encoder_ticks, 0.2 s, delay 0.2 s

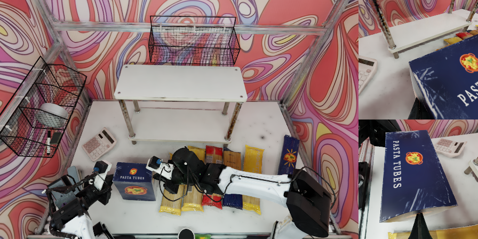R joints 61 96 62 -2 -13 -10, 201 129 164, 19 80 -57, 97 -23 0, 0. L joints 39 34 25 -46 56 52, 204 286 161, 77 -45 -45, -52 -85 -3, 0. Camera -115 51 891, 63 -1 -78, 0 -100 1
2738,3142,2753,2025,1895,1932,0,2490,2431,2332,1524,2685,2645,0

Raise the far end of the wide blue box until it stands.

2749,3131,2741,2058,1882,1944,0,2490,2421,2330,1481,2729,2654,0
